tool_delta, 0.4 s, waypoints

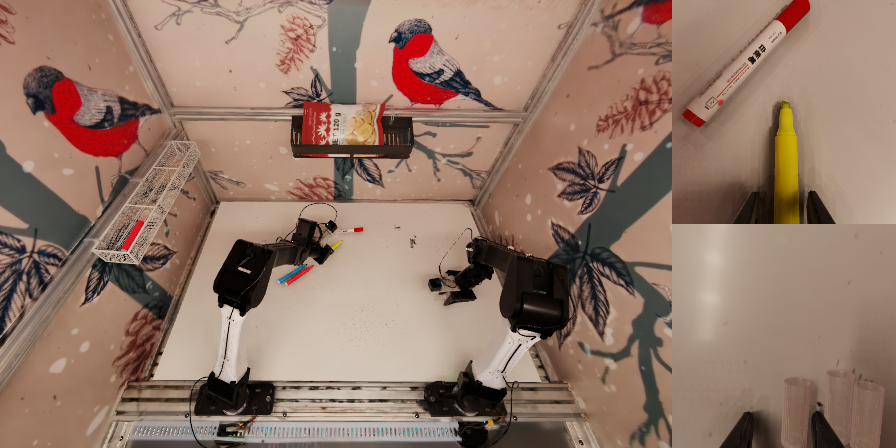R 373 859 390, -33 94 -9, -15 4 99, 36. L -22 856 581, 50 72 48, 70 -1 -72, 28. Camera 874, 1 77 64, 100 -1 0

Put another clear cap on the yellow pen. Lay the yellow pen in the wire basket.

R500498504501501500500 L489503502499497499499
